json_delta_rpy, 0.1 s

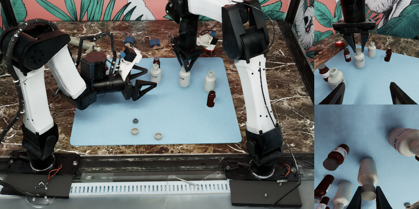R 353 -98 87, -3 0 -100, -85 -52 3, 22. L 261 23 109, 42 -89 -18, -90 -43 2, 70. Camera -576 -33 862, 69 2 -72, 3 -100 0

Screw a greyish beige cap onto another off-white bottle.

{"right": {"rotation": {"roll": 0.0, "pitch": -0.2, "yaw": 0.0}, "grip": 0.00}, "left": {"grip": 0.76}}
